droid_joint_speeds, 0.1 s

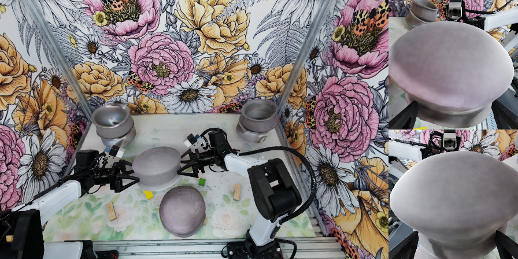R joints 18 98 54 1 -79 -10, 283 -38 186, -17 98 -14, 85 7 -52, 93. L joints -2 78 36 -5 79 13, 255 129 191, 10 -99 -13, -83 -15 54, 93. Camera -121 -67 862, 66 -4 -75, -6 -100 0

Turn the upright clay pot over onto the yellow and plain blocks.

[0.19, 0.22, 0.43, -0.90, 0.21, -1.06, 0.00, 0.20, -0.08, 0.20, -1.42, -0.19, 1.47, 0.00]
